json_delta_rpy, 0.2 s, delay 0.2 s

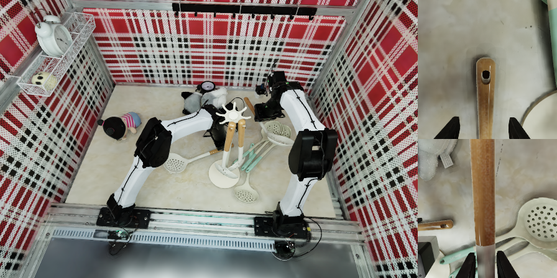R 408 -221 165, 26 22 -94, 32 -94 -13, 20. L 340 -71 51, 12 -20 -97, -91 -42 -3, 51. Camera -196 -35 885, 56 3 -83, 6 -100 1

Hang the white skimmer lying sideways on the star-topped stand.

{"right": {"grip": 0.00}, "left": {"position": {"x": 0.5, "y": -0.3, "z": -4.8}, "grip": 0.53}}
